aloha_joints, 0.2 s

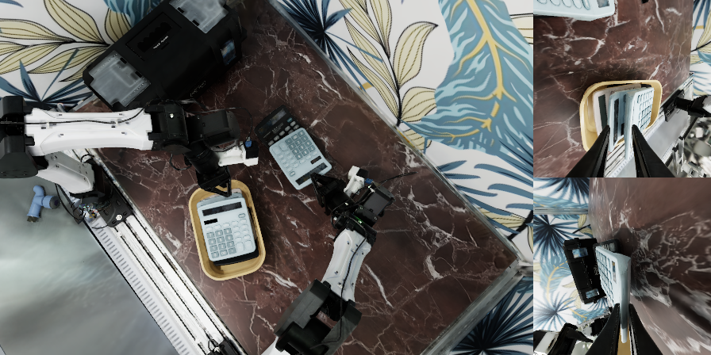R joints 14 136 95 -16 -57 39, 468 -39 47, 6 89 -45, -10 -44 -89, 11. L joints -28 91 68 -49 30 -14, 264 71 140, -2 -56 -83, -31 -79 53, 30. Camera 239 -108 923, 14 17 -97, 77 -64 0
[-0.493, 1.591, 1.195, -0.864, 0.517, -0.250, 0.32, 0.239, 2.378, 1.650, -0.283, -1.001, 0.681, 0.12]

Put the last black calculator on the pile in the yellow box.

[-0.396, 1.663, 1.300, -0.955, 0.545, -0.183, 0.32, 0.219, 2.149, 1.384, -0.051, -1.097, 0.840, 0.00]
